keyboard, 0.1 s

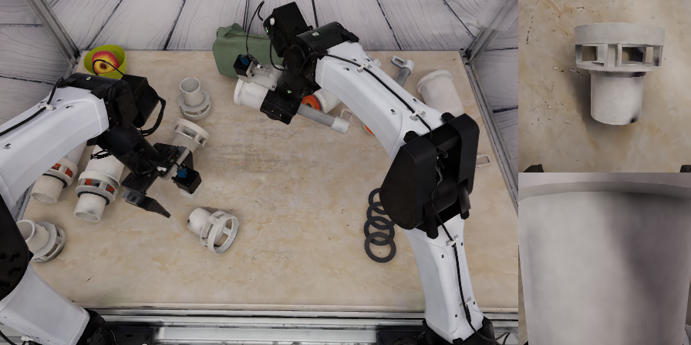R 38 572 481, -19 91 36, 41 -26 88, 71. L -166 584 262, 40 89 -24, -49 -2 -87, 78. Camera 695, -1 88 47, 100 1 0

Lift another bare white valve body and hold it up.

R> x17 L> r1
